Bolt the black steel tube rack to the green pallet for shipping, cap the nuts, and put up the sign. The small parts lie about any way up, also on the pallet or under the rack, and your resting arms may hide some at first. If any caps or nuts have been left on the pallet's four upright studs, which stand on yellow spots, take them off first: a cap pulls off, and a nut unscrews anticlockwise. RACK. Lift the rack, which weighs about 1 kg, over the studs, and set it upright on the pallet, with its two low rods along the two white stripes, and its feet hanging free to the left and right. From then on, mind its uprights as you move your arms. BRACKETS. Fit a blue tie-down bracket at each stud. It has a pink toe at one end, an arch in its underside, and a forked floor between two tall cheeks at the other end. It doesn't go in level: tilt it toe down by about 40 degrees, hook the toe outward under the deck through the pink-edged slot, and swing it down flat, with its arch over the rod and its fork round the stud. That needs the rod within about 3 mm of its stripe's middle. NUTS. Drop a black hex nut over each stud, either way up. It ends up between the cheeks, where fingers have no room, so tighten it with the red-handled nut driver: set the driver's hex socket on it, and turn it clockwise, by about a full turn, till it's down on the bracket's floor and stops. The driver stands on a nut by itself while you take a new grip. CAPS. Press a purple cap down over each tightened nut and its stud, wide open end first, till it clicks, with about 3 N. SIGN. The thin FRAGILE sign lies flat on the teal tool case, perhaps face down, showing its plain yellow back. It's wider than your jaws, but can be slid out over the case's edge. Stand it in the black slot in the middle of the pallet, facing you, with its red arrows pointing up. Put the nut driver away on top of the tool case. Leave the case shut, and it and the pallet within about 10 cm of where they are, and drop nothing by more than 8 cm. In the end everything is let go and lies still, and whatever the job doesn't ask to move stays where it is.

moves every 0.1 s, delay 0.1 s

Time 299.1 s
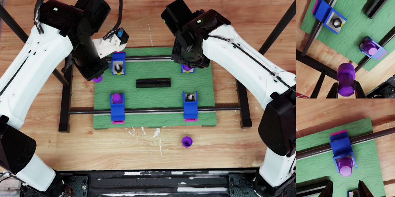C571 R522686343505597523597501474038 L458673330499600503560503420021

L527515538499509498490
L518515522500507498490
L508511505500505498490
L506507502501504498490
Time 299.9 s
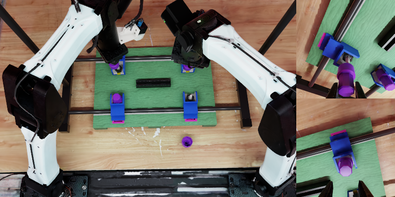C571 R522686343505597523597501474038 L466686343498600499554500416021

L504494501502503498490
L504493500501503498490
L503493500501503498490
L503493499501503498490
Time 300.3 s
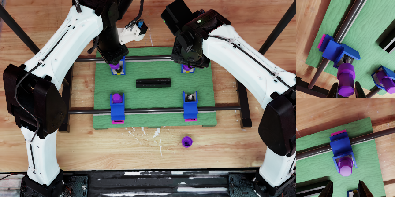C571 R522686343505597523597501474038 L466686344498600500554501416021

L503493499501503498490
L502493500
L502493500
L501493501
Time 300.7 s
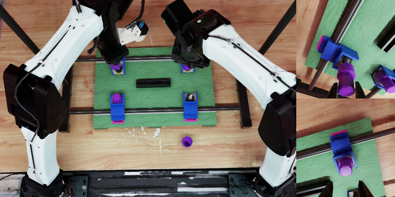C571 R522686343505597523597501474038 L466686343499600499552500415021

L500493501
L500494500
L499495499
L499496499
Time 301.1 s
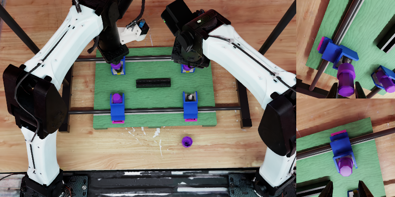C571 R522686343505597523597501474038 L467685344500600500552500414021

L499497499
hold
hold
hold
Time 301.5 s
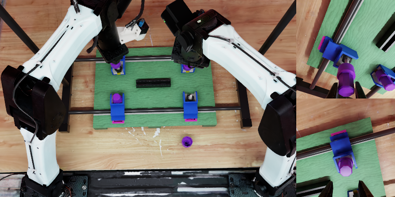C571 R522686343505597523597501474038 L467684343500600501552500414021

hold
L501503501501500499490
L503505501502500498490
L503508500
L502512500
L502511501
L502509502
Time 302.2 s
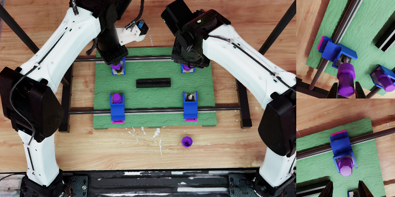C571 R522686343505597523597501474038 L467685343501600502552501414021

L502507502
L502506502
L501506501
L501506500
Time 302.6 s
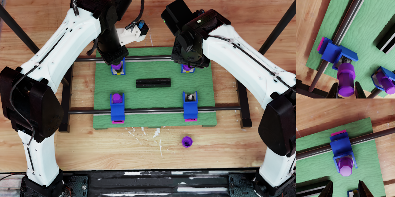C571 R522686343505597523597501474038 L467686343502600502552501414021

L501505500
L501503500
hold
hold
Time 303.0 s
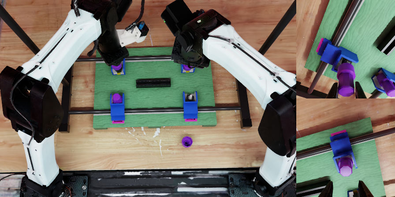C571 R522686343505597523597501474038 L467687343502600502552501414021

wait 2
L500502500
L500505501
L500507501
L500509501
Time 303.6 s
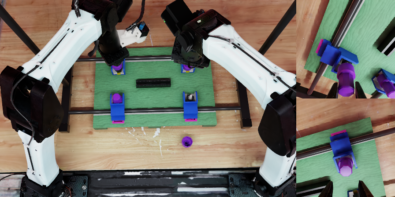C571 R522686343505597523597501474038 L467688343502600502551501414021

L500510501
L500510501
L500510502
L500510502
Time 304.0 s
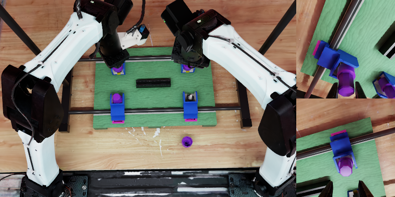C571 R522686343505597523597501474038 L467691343502600502551500414021

L500511502
L499512502
L499512500
L499514500
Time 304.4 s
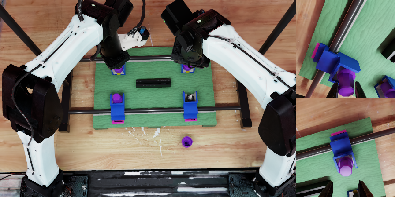C571 R522686343505597523597501474038 L468693343503600503551501414021

L499514500
L499513500
L499513500497500502490
L498513499497500502490
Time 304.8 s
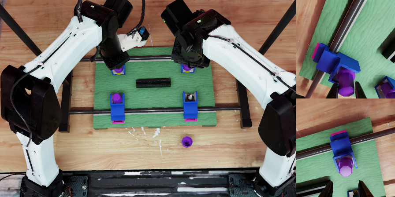C571 R522686343505597523597501474038 L468693343503600504551502414021

L498513499497500502490
L499513500
L499513500
L498513499497500502490
L498515499497500502490
L498518499497500502490
L498518499497500502490
L498518499497500502490
L498518499497500502490
L498518499497500502490
L498518498497500502490
L498518499497500502490
L498518499497500502490
L498518499496500502490
L498520499496500502490
L498522499497500502490
L498522499496500502490
L498522499496500502490
L498522499496500502490
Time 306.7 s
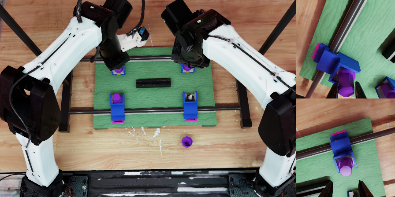C571 R522686343505597523597501474038 L468693343504600505551502414021

L498522499496500502490
L498522499496500502490
L498522499496500502490
L498522499496500502490
L498522499496500502490
R499500493498495498517 L499511499498500501517
R499500486496490497517 L500500500500500500517
R498499467492478494509 L500499500500500500513
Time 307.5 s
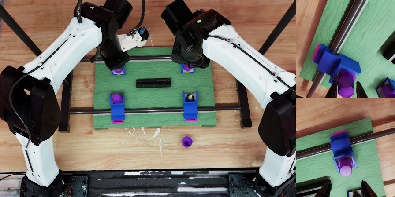C571 R522686343505597523597501475050 L468694344504600505551503414030

R497499449488468492500 L500497501
R496497430485458491500 L498486497499500500500
R496493420483451491500 L496476494497500501500
R496490418482448493500 L498466497499500500500
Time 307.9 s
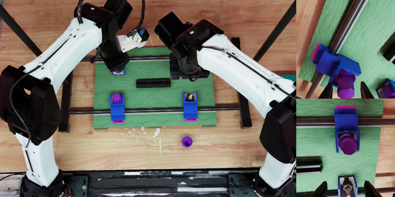C571 R520687327509599514599489512054 L467693343503600504551502414037

R497492419481447494500 L500459501501500499500
R499496420480447495500 L499470500
R500498420480447496500 L497482497
R502501426482451498500 L496491495
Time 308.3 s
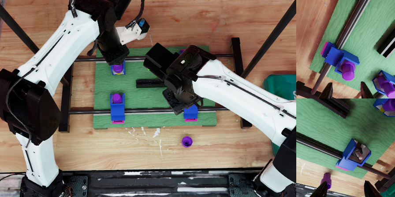C571 R518685304512599504577488562054 L468684345505600507551503414037

R502504431483455499500 L497494496
R503514448487468500500 L498493498
R502522463490478501500 L499493499
R504526477492489501500 L499494500
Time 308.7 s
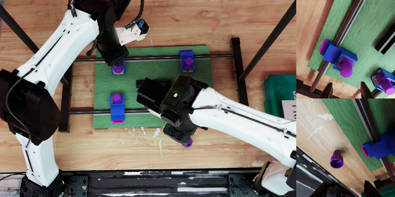C571 R519689288516599498548494588054 L468684343504600505551502414037

R503525486494494502500 L500496500
R500515490496497503500
R499508492497498503500
R498503492497499503500
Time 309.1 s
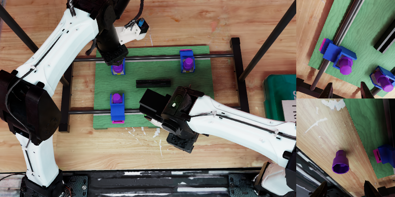C571 R520694286517599497544496590054 L468683343504600505551502414037

R500502492497499502500
R501502491496499502500
R502502490496499501500
R501501491497500501500
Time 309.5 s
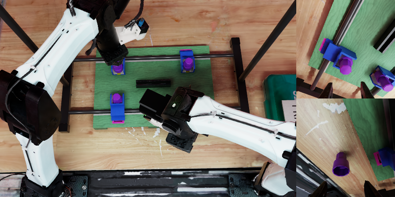C571 R520695286516599496543497590054 L468683343504600505551502414037

R500499494
R500498497
R500498499
hold
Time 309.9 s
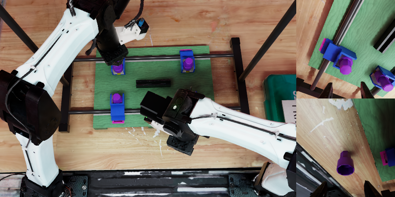C571 R520695284515599494543499590054 L468683343504600505551502414037

hold
hold
R499508501500499501500
R498515502501497502500
R499523502501497501500
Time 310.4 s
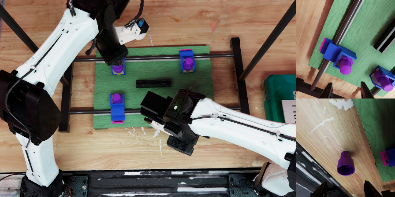C571 R520696284514599494543499590054 L468683343504600505551502414037

R497525502
R497523502500498501500
R498522502
R498517502
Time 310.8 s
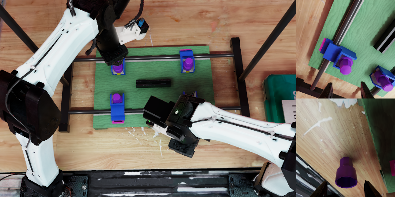C571 R521702283514599495542499591054 L468683343504600505551502414037

R499512502
R498507502
R499506502
R500506501499499498465
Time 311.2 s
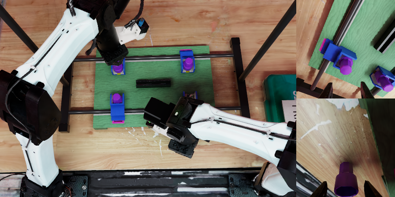C571 R520704284512599495541499591054 L468683343504600505551502414037

R500506501499499498465
R500505501499500498481
R500504501499500498489
R500504501499500498489
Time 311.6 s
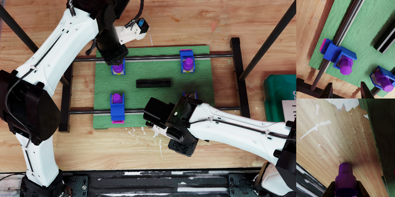C571 R520704284513599495541499591031 L468683343504600505551502414037

R500504500499500498489
R500504501
R500504501
R502495500
R503486500
R500478504506502499490
R495470509513503501490
R478471514529508511490
R463474517544512521490
